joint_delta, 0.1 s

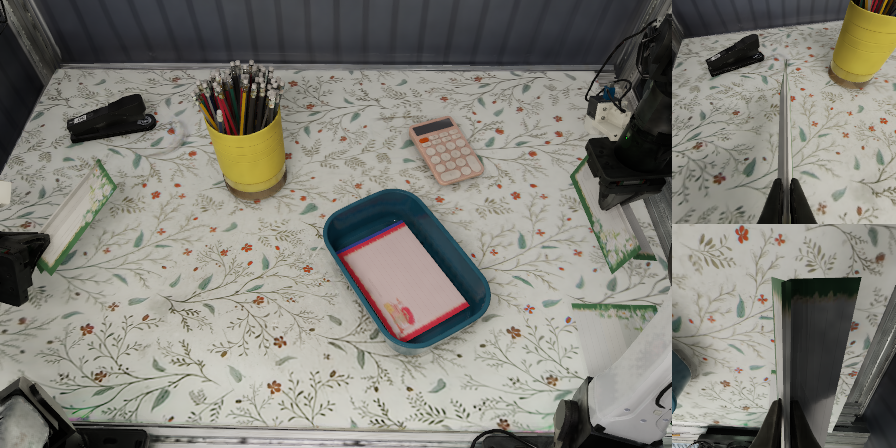R joints -15 99 85 -75 1 -20, 304 -384 147, 0 -1 -100, 10 -100 1, 6. L joints 45 45 24 -28 48 41, 234 359 143, 83 -23 -50, -26 -97 1, 4. Camera -129 -41 704, 57 3 -82, 2 -100 -2

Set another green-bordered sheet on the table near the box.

R437566543514497472494 L500500500500500500496
